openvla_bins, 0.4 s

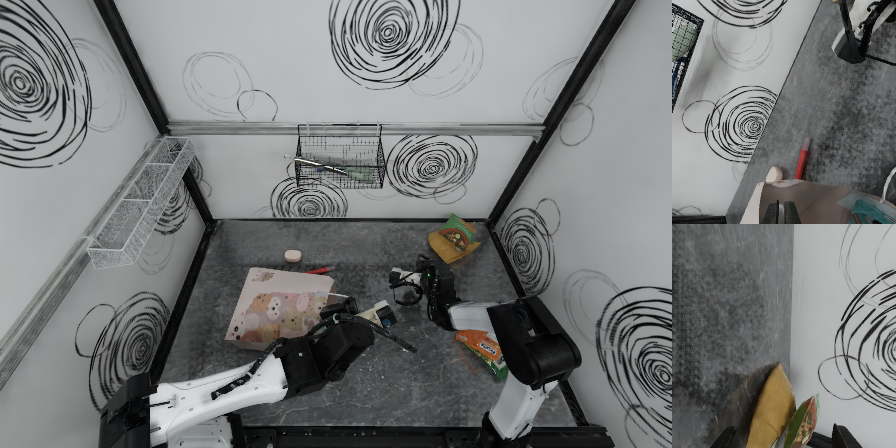R 274 129 954, -2 -42 91, -1 -91 -42, 50. L 33 185 696, 24 -41 88, 41 86 29, 4. Camera 892, 1 -67 -74

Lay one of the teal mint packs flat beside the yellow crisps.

105 146 111 127 99 100 136 128 128 128 128 128 128 0
